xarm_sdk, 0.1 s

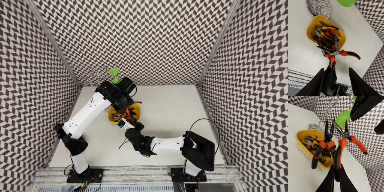R 278 26 170, 94 24 -24, 34 -66 67, 13. L 313 59 269, 36 -8 -93, 54 -80 27, 57. Camera -106 -51 869, 64 0 -77, -1 -100 -1
right.set_servo_cartesian([278.4, 26.3, 169.7, 109.9, -44.9, 89.9])
right.set_gripper_position(117)
left.set_servo_cartesian([312.9, 58.8, 269.0, 163.5, -14.4, 38.3])
left.set_gripper_position(506)

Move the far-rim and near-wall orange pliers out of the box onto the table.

right.set_servo_cartesian([277.9, 28.0, 170.0, 109.8, -45.0, 90.3])
right.set_gripper_position(0)
left.set_servo_cartesian([312.3, 60.6, 266.0, 165.0, -15.0, 38.2])
left.set_gripper_position(502)
